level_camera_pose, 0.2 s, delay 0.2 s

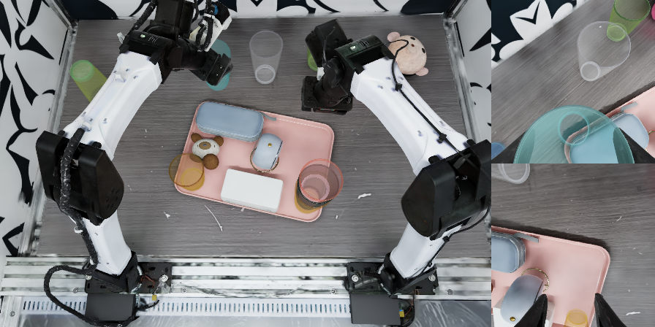R 139 722 373, -10 98 18, 99 11 -4, 44. L -94 691 485, 41 78 47, 75 1 -67, 78. Camera 873, -3 95 31, 100 3 0
R535681343490598518599511496044 L477673371541578547575501433078

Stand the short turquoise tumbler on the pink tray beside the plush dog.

R548682351483593531597511521043 L480667357548577543566501425071
